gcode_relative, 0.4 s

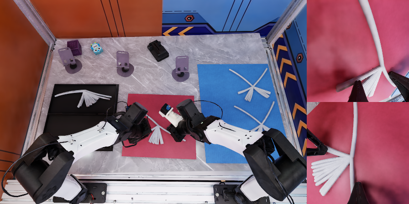R 254 -42 19, 15 53 -83, 77 -59 -24, 0. L 238 52 22, 15 -41 -90, 37 -82 44, 0. Camera 18 4 863, 40 3 -92, 1 -100 -2

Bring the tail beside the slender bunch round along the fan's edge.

T1 G91 G1 X-19.3 Y5.4 Z1.0
T2 G91 G1 X0.0 Y-0.1 Z0.0
